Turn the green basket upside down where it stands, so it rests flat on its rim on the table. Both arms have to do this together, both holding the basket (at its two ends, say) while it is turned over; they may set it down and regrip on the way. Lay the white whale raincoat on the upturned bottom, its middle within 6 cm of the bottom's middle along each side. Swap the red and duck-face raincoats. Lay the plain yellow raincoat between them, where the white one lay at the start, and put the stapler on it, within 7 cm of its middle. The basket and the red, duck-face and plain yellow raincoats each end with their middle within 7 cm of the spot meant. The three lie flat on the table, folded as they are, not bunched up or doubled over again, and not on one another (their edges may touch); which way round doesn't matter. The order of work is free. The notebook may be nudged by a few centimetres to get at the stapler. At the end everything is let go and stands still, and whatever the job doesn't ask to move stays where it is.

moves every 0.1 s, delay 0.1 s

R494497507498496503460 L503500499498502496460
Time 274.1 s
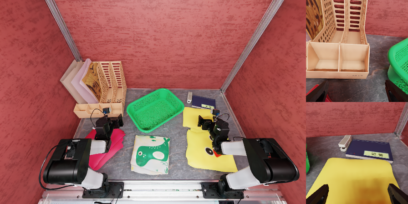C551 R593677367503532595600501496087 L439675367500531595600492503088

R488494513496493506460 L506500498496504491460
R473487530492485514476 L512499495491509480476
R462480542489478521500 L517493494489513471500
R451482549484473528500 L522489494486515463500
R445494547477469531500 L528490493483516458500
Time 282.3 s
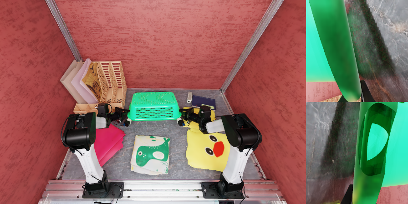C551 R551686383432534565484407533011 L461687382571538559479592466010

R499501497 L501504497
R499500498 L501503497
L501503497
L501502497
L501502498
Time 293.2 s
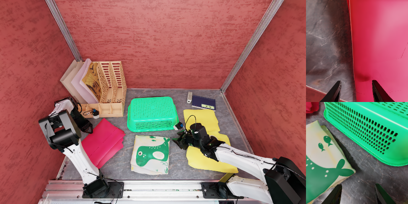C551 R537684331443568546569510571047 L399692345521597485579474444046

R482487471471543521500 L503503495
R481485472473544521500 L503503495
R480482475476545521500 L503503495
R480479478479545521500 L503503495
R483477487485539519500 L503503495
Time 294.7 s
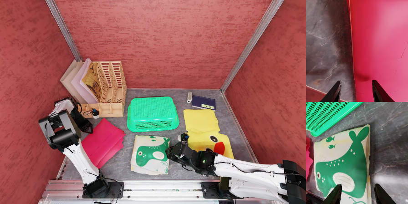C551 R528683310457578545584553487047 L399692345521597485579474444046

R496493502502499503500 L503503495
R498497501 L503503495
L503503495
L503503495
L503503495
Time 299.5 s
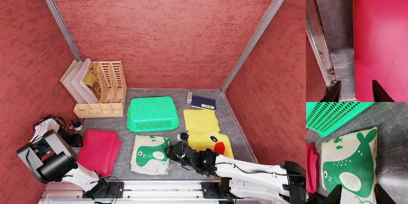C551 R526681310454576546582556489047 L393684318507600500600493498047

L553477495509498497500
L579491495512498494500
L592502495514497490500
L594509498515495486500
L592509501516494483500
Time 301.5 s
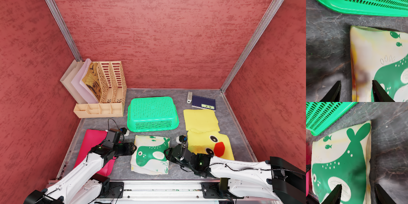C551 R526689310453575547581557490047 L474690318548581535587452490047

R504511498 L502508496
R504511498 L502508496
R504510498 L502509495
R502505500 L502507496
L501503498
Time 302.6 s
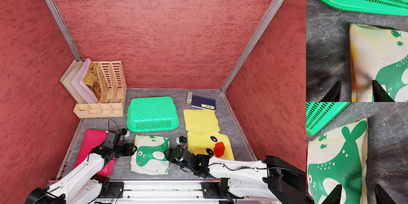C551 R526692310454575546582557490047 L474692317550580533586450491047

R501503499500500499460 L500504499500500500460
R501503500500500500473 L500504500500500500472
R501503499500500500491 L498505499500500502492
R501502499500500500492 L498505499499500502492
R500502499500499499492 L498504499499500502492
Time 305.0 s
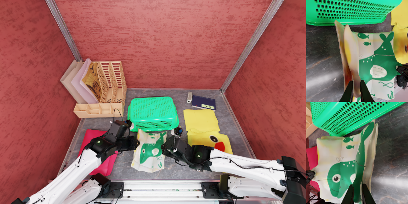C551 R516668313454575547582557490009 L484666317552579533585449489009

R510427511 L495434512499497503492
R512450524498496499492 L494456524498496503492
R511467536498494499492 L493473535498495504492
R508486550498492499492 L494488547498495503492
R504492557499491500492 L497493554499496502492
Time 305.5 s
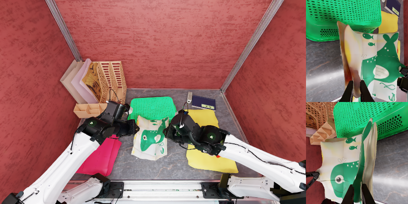C551 R520647327453576545581557488009 L484646330548580535587450495009

R499487561502490504492 L500492558501497501492
R496480564504489506492 L502490560503497500492
R494476566506489508492 L503487562504498499492
R492475568507489509492 L502486563505497499492
R493476568507489508492 L502486564505497499492
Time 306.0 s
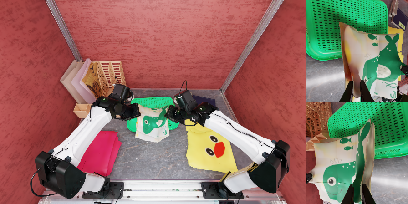C551 R522650351451578539582556490009 L484647351544582535588452502009

R494476568506489508492 L502487563504497499492
R495476564506490507492 L502488560504497499492
R498479559505491506492 L500490556503496500492
R498483545504492505492 L499495543501497500492
R498487535503493504492 L498499534500497501492
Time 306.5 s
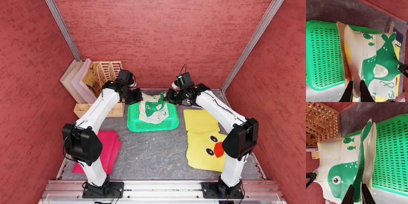C551 R521648379444574537579561498009 L486646377544580541587450504009

R499497521502494503492 L496508520
R498504512502495503492 L496515512
R501511506503496503492 L493522506
R503515505504497503492 L491528505
R508516505504498503492 L485528505
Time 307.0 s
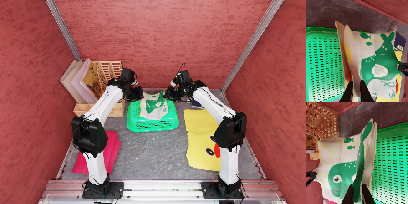C551 R522657386443575533579561500009 L486654383543582539587451507009

R511510506506498504492 L481522505503499500492
R511505504506497505492 L483521501
R508498503507497506492 L485518501503501499492
R504490503507498506492 L491509501504502498492
R505491502505499505492 L494502501504501498492
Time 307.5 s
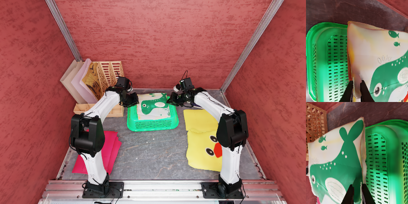C551 R529668387442574533579561501009 L477666384540583539588453510009

R503490501503499504492 L497494502504501498492
R503490500502499503492 L499493501503501499492
R502490500 L499493500
R502490499 L499494500
R502490499 L499493500
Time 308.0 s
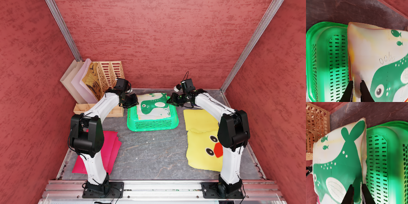C551 R529668388440572534578563503009 L477667384542581540587451509009

R502490499 L499493500
R502490499 L499494500
R502490499 L499494500
R501490499 L499494500
R501491499 L499495500
R501493499 L499496500
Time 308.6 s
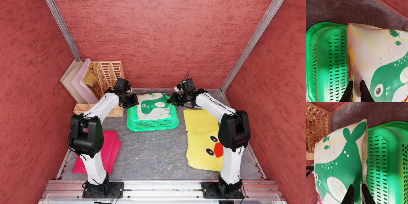C551 R529667388439571535577564503009 L477666384542581541587451508009

R500497499 L499498500
hold
hold
hold
R499501500500500499540 L499500500500500501539
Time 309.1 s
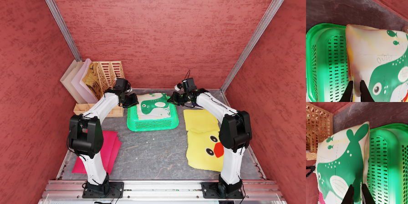C551 R530665388439571535577564504009 L477665384543580541587450507009

R499501500500500499540 L499500500500500501539
R499501500500500500537 L499500500500500500529
R499500501500501500509
R499500501500501500505
hold
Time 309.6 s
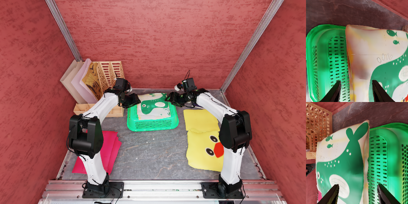C551 R530665387439571535577563505056 L477665384542580542587451506047

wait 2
R501497501 L500496499
R502494500 L499493498
R507485499 L500480493
R511476498501501499500 L500468489499500500500
R524475506503504495500 L516463479498503500500
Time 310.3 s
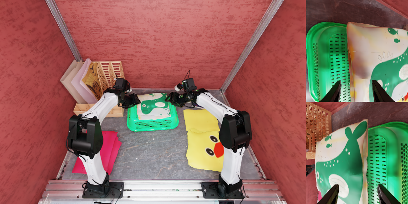C551 R530665387440572534577563503056 L477664382542581540587451507047

R535476515507507490500 L531465471496506500500
R547495529509511483500 L551481458492509501500
R555515538510513477500 L567495451488511502500
R560530545509515473500 L571506448487511503500
R562542550508516470500 L567509450487509504500
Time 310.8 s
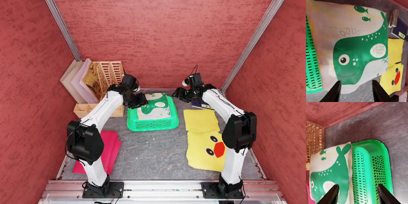C551 R546660396458576549587549498056 L497654367548583528587451498047

R564550554506517468500 L564515454488508506500
R565551555506517467500 L563521457489507507500
R564544553506516468500 L563533459489507508500
R562538551507516470500 L562543460488507510500
R551529541506513475500 L560549462489506511500
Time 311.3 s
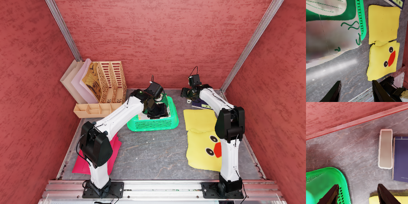C551 R566676412494582557597519484056 L522656349548587512587453490047

R540523531504510480500 L560549464491506510500
R525516518502506486500 L559552463492506510500
R515510512501504491500 L559553464494506510500
R509510506500502495500 L556554467495506510500
R506511505500501496500 L553555468496505511500
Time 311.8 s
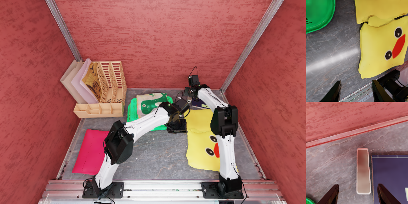C551 R577680421514578561597502475056 L547672332541591496589459482047

R505515503499501497500 L539547475496503510500
R505515503499501497500 L527540482497502509500
R504515503 L510528490498500508500
R503513502 L501520497499499507500
R502506501 L496517500500498506500
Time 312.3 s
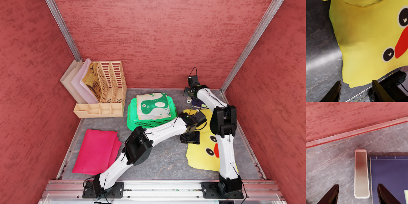C551 R578683421517578560597499474056 L562683322536593490590463477047

R501499501 L496517501500499506500
R500496501 L497518500500499506500
R500497500 L497518500500499506500
R500497500 L497516500500499505500
R500498499 L497512500499499504500
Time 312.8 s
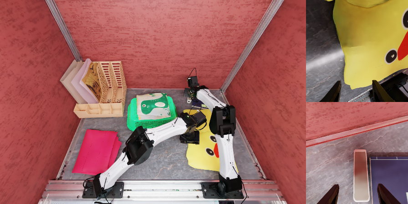C551 R578684422517578561597499474056 L561686323533594491592466478047

R500498499 L499506500
R500498499
R500498499
R500498499
R500498499
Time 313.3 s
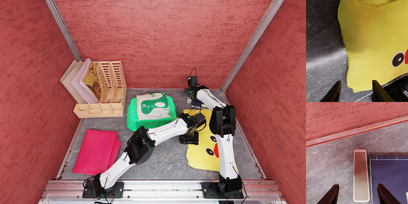C551 R578684422517578560597499474056 L561687323531595491592468479047

R500498499
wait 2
R499498500
R499497500
R499497500
R499498500
R499498500
R499498500
R499498500
R499498500
R499498500
R501502502 L500505500
R503506504500499500500 L500511500500501500500
R504519509 L501521500
R505531513500498500500 L500531499500502500500
R504536515 L499533499
R502541514 L500529499
R500534510 L502519500
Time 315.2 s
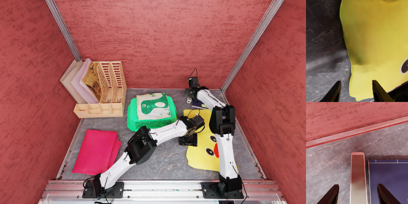C551 R580687424517577561597499474056 L561694323530595490593469479047

R498522508 L502512500
R498513508 L501508500
R498510508 L499507499
R498511507 L498507498
R499512506 L497508498
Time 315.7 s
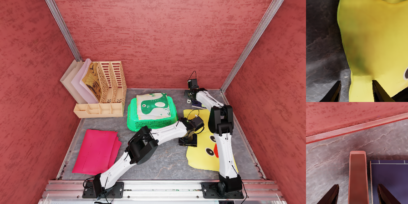C551 R580691425517578561597499475056 L562696323532594492592467479047

R499513504 L497507497
R500513501 L497505498
R500508500 L499502499
hold
hold
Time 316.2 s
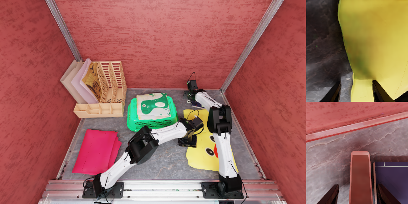C551 R580695426516578561597499476056 L561698323531595491592468477047

L500501498
L499501498
hold
hold
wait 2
R501499500500500500467 L499500499500500501460
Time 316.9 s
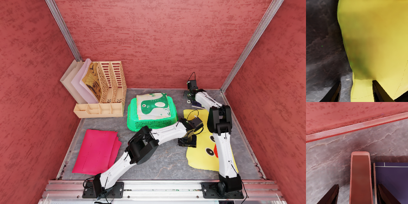C551 R580695426516578561597499476056 L561698323531595491592467477047

R500499500500500500467 L499500499500500501460
R500499500500500500482 L495501500500499502472
R500499500500500500493 L494503499500499504492
R500499500500500500493 L493503499500499504492
R500498500500500500493 L494503499500499503492
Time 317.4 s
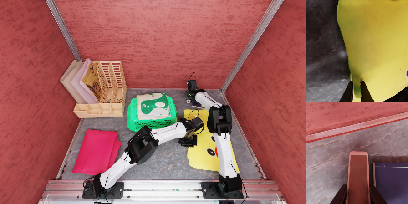C551 R580695426516578561597499476031 L563697323534593490591464477009

R500490500 L494499500500499503492
R500481500 L493495500500499503492
R501468494499504502490 L485490497500498503492
R503458488498508503490 L477485494500497503492
R507460472494518505490 L460483487500495503492
R510462458492528507490 L451480482500493502492
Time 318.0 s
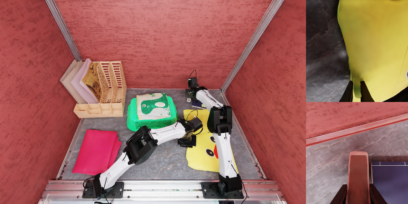C551 R580689425517580558596500473031 L559697321532594490591466478009

R514468443491538507490 L443481480501491500492
R518470435492545506490 L444481484502490497492
R517472429494549502504 L444481493503491494492
R518479425495551499500 L445481500504491493492
R520485420496552495490 L446481507504493492492
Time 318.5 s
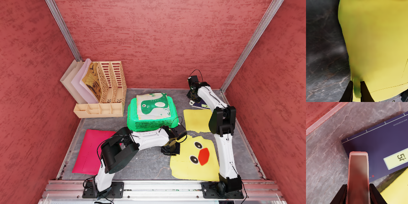C551 R585684407531587538575502434031 L531697310525596490595473485009

R523488418498552491490 L446482510505496491492
R525487419502551487490 L446482511505499491492
R525485421505549483490 L445484510505501492492
R522491434507540482490 L445484509504502492492
R520499446507532483490 L443485507504503492492
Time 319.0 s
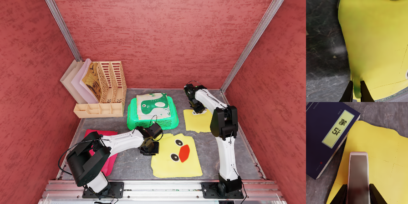C551 R590686379554584507521495402031 L501695311527596493596472493009

R516507464506521486504 L441487506504504493492
R513511478504513489500 L439488504503505494492
R509504489504507492490 L439489502503506495492
R507502493502503493490 L438491501503507495492
R506501492500501495490 L445493499504508496492
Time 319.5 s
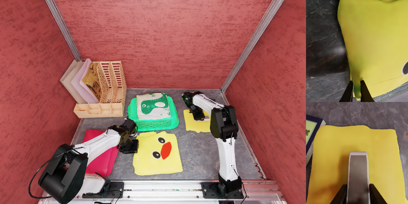C551 R593691372561579501503499400031 L475694313530595494595470496009

R506500491499501495504 L452494499504508496492
R505500491499501496500 L468495499504509496492
R504500491498501497490 L478496501505508496492
R504499491498500497490 L491495502505507496492
R504499491498500497504 L498495502504505496492
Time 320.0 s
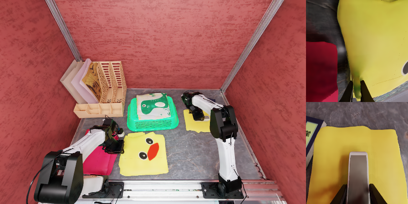C551 R593692372563578502503500400030 L457695312531595493595469493009

R504499492498500497500 L502494503504504497492
R503499492497501498490 L503494503503503497492
R503499492497501499490 L503494503503502497492
R503499493497501499504 L503494503503501497492
R502499493497500499500 L503494503503501497492
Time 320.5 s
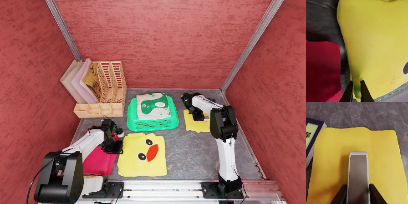C551 R593692372564577503503501400030 L457695312531595493594468490009

R502499494497500500490 L503494504502500497492
R501498495 L503495503502500498492
R500498497498500500504 L503496503
R500498498 L503497504
R500498500500500501490 L502497504
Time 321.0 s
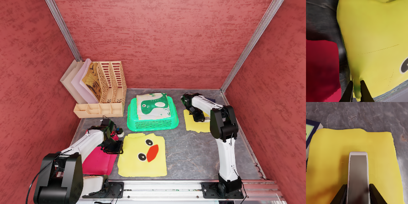C551 R594692369565576500503498400030 L457694311533594494594467489009

R499498502 L502498504
R499498502501500501504 L501498504
R499498502 L501499504
R499498502501500500490 L501499504
R499498502 L500499504
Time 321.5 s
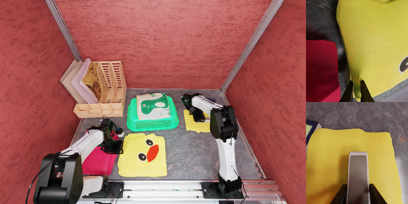C551 R594692369565576500503498400031 L457694311533594493593466489009

R499498502501500500504 L500499504
R499499502 L499500503
R499498502501500500490 L499500503
R499498502 L499501502
R499499502501500500504 L499501502
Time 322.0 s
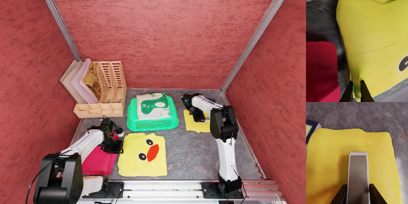C551 R594692369565576500503498400031 L458693312534594494593466489009

R500499502
R500499503501500500490
R500500503
R500500502501500500518 L500501501500500500539
R500500502501500500518 L500501500500500500539
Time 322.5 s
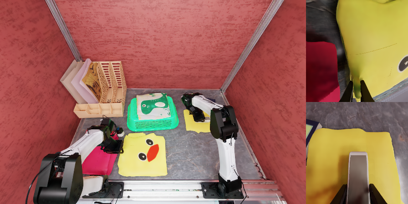C551 R593691369564577500502498400034 L458693312534594495593466489018

R501500501501500500513 L500501500500500500529
R501500501 L500501497
R501501501 L500501496
R500501501 L500501496
R499498501 L499497496
R498495501 L498493497
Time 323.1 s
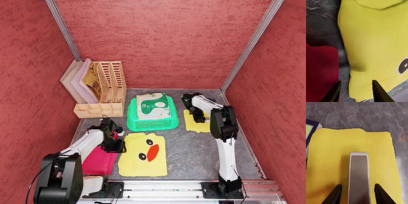C551 R593691370564577500502498400047 L458693313534594496593466489047

R493480500 L492480497
R488465500 L487468499501500501500
R484454497497495501500 L467466500504500503500
R483451492492491501500 L451471497505500505500
R487466485483481504500 L432484493504500507500
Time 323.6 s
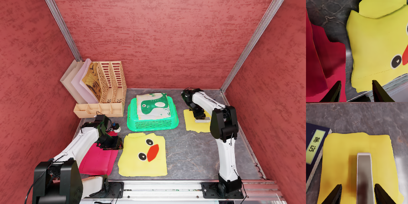C551 R590680372563577504504501400047 L449683316533594503594467493047

R492482482475473506500 L422492492504502509500
R498498480470465508500 L417496494505504511500
R499507482467460509500 L416498496504506512500
R500512485469457511500 L417499498503507513500
R500512491472454512500 L416498499502507514500
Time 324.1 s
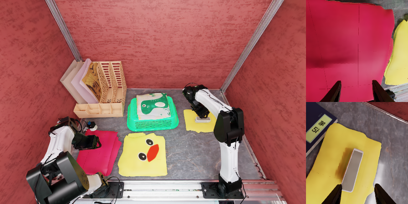C551 R589675366555583501541474413047 L416680316522597512597477500047

R498512493474452513500 L426505500501507513500
R496510496477450513500 L436511501500506511500
R495511497479449513500 L459523499499506508500
R495512496481448512500 L474530499499505506500
R495511497483447512500 L486530499499504504500
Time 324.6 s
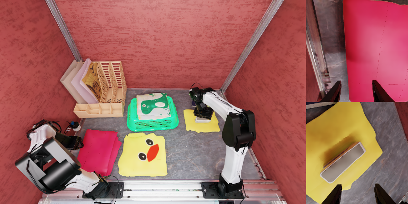C551 R591678362543590502583462458047 L394684317512598514599488497047

R495511498485447512500 L493529497498503502500
R495510500488446511500 L496523496498502502500
R495511500490445510500 L497518496
R494511500492444509500 L498512495
R494510501493444509500 L498509495
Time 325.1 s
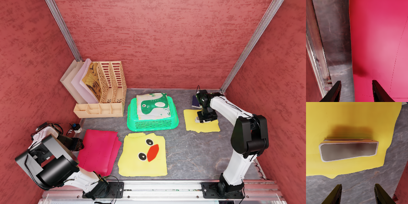C551 R593681358531595505594469514047 L393690318510598514599490495047

R493509502495443508500 L499509494
R493509502497443507500 L501509494497501499500
R493510501499443506500 L501508493497501499500
R493509501500442505500 L501509493497501499500
R493509503502442504500 L501507493497501499500
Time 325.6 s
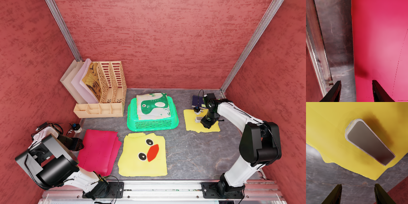C551 R595683354519597512568478570047 L393691318510598515599491495047

R493508503504442503500 L501505495
R492513503505448502500 L501502497
R491517504505453502500 L501502497
R490526507505465503500 L501502497
R490532508504475503500 L501502498
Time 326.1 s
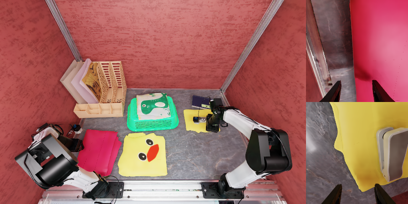C551 R596688351508598520519479596047 L393692317510599514599491494047

R491531509504485504500 L501502498
R491530509503491504500 L501502498
R492525509502494504500 L501502498
R492521506501496504500 L501502498
R492516505500497504500 L501502498
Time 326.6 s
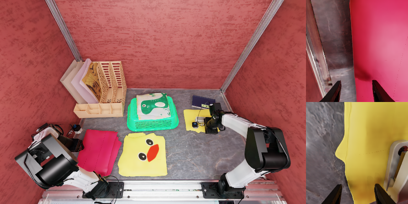C551 R595695353505597524505475597047 L393692317510599514599491494047

R492514503499497504500 L502501498
R492514501498497504500 L501501498
R492513500498497504500 L502502498
R492512500499497504500 L501502498
R492512500499497504500 L501502498
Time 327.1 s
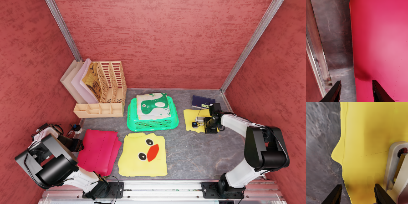C551 R595696353505597525504475597047 L393692317510599514599491494047

R493511499498498503500 L501501498
R495507499499499502500 L501501498
R497503500 L501502498
L501502498
L501501498
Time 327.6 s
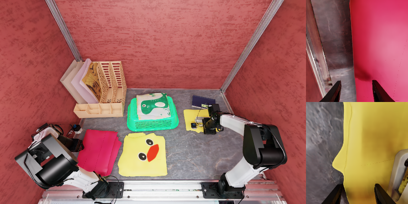C551 R594699353502597524503476597047 L393692317510599514599490494047

R499500500500500501460 L501503498499500500460
R499500500500500501460 L501505498499500500460
R500501498500500500473 L497505499499500502472
R500504498499500500491 L495506499499500503492
R500502498499500500492 L496505499499500502492
